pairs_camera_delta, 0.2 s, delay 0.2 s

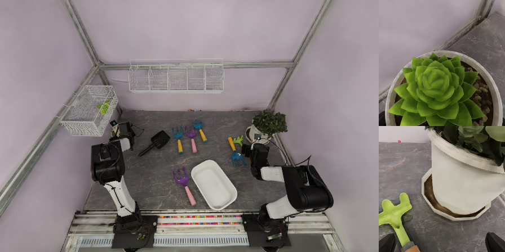R 385 114 923, 28 -42 86, 96 9 -27, 91. L -438 63 982, -59 -8 80, 69 -55 46, 91. Camera 868, 0 -64 -77

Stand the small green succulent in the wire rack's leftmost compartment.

R: position x=+0 y=+0 z=+0 | L: position x=+0 y=-2 z=-1 rotation rx=+0.2 ry=+0.0 rz=+0.1
